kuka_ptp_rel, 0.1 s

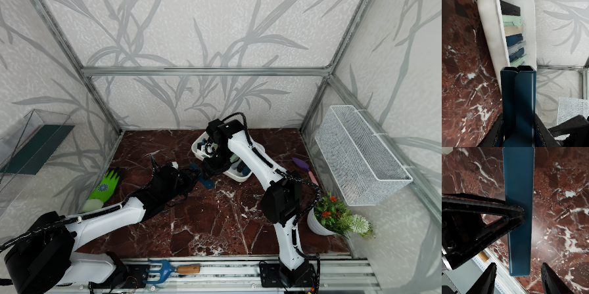R joints 33 122 124 -87 -26 -4, 313 -19 180, -18 40 -90, 58 -69 -43, 46. L joints -38 84 42 17 0 -86, 338 34 150, 71 -56 -43, 29 -33 90, 30. Camera -47 -60 795, 64 0 -77, -1 -100 0

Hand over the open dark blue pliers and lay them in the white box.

R: PTP_REL {A1 0.13, A2 -0.09, A3 -0.40, A4 0.35, A5 0.03, A6 0.28}
R: GRIP(46.3)
L: GRIP(22.6)
